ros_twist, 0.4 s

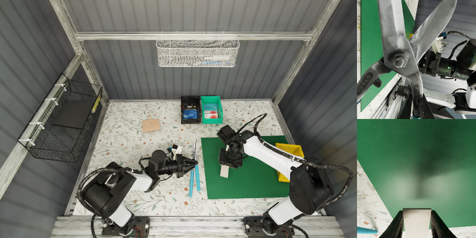R 251 -151 76, 4 7 -100, -25 -96 -8, 35. L 233 2 128, 20 -97 -16, 20 -12 97, 13. Camera -108 61 900, 61 2 -79, 0 -100 -2

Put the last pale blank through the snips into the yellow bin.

right_twist: {linear: {x: 0.147, y: 0.059, z: 0.024}, angular: {x: 0.19, y: 0.01, z: -0.88}}
right_gripper: {position: 0.024}
left_twist: {linear: {x: 0.000, y: 0.000, z: 0.000}, angular: {x: 0.00, y: 0.00, z: 0.00}}
left_gripper: {position: 0.000}
